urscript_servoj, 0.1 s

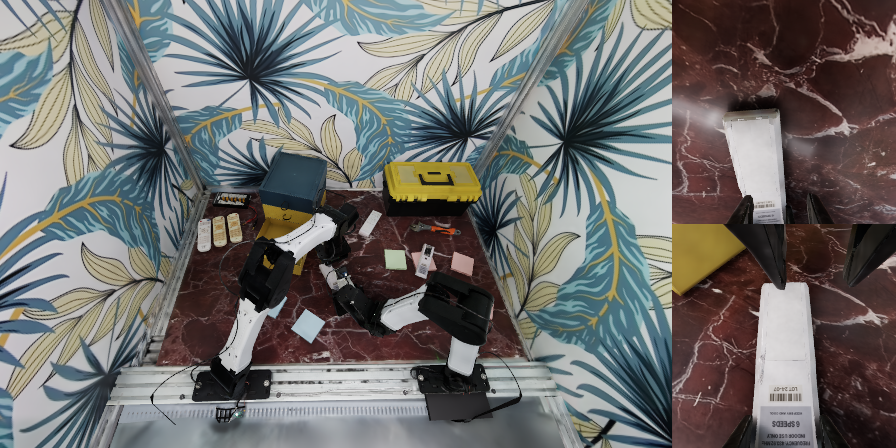R joints 59 108 37 29 26 22, 271 6 17, 71 34 -61, 43 -90 -1, 40. L joints -38 128 108 -66 2 -61, 350 25 68, 1 -6 -100, 39 -92 6, 32. Camera -113 76 901, 60 -6 -80, -3 -100 5
servoj([1.0333, 1.8763, 0.6527, 0.5048, 0.4614, 0.3758]) # right
rq_move(147) # right
servoj([-0.6645, 2.2254, 1.8869, -1.1594, 0.0297, -1.0734]) # left
rq_move(169) # left

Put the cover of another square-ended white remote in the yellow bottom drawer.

servoj([1.0387, 1.8898, 0.6304, 0.5267, 0.5083, 0.3871]) # right
rq_move(255) # right
servoj([-0.6656, 2.2514, 1.8664, -1.1687, -0.0122, -1.0909]) # left
rq_move(171) # left
